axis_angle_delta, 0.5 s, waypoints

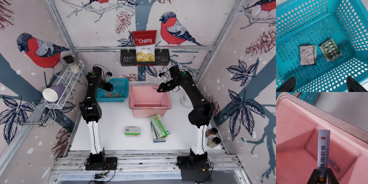R 450 -108 229, 20 58 -79, 50 -75 -43, 13. L 543 317 168, 40 -21 -89, -48 -88 -1, 76. Camera -122 61 886, 65 0 -76, -1 -100 0

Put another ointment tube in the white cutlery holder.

right position: 0.9 -3.9 5.7; rotation: 0.55 0.28 -0.79 26.1; gripper: 1.0
left position: 0.0 0.0 0.0; rotation: 0.93 0.05 0.37 0.1; gripper: 7.6
